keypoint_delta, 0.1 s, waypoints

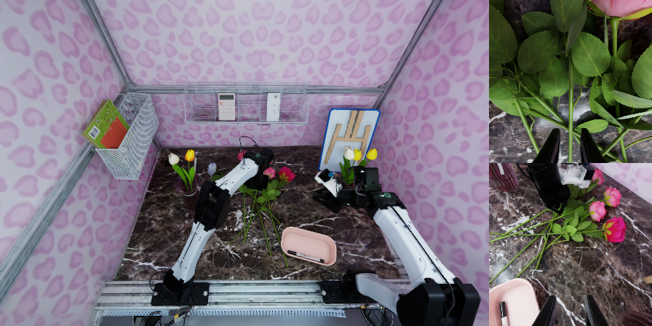R 270 672 392, -58 66 48, 64 1 77, 26. L 49 824 522, 4 99 14, 97 0 -22, 22. Camera 885, -1 77 63, 100 1 0

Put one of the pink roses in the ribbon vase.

R500500500497499497504500503 L501519508502497512510498510
